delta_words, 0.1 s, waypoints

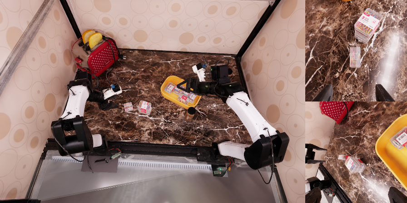R 174 684 454, -74 56 36, 66 69 29, 88. L -182 778 422, 62 76 19, 30 0 -95, 55. Camera 917, 2 88 48, 100 -2 0

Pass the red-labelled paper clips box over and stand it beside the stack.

R right 0 tipaway 0 open 1 L right 1 up 3 near 1 tipright 1 open 1
